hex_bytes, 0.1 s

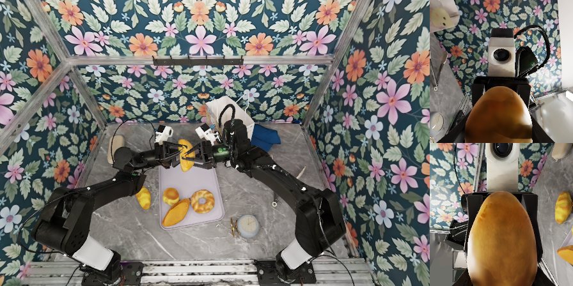R -89 582 408, -98 18 -10, 14 95 28, 50. L -100 575 436, 98 -18 12, -14 -95 -28, 51. Camera 893, 0 77 63, 100 0 0

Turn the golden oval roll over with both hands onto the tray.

80080080080180D7F786F8017FD80780080080086E
